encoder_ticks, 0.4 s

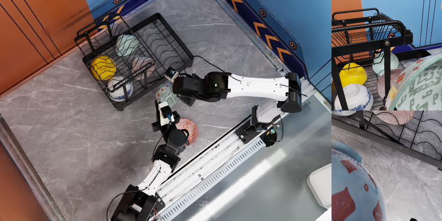R joints 48 83 80 -63 20 24, 264 -94 223, 51 7 -86, 30 -95 11, 42. L joints -66 83 35 43 -51 0, 271 16 230, 97 -25 -5, -25 -97 -6, 5. Camera -53 215 1426, 23 -17 -96, -60 -80 0
2596,2994,2956,1337,2273,2326,42,1298,2989,2448,2534,1465,2043,5

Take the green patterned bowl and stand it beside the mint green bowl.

2589,3003,2953,1357,2264,2309,14,1298,2989,2448,2534,1465,2042,0
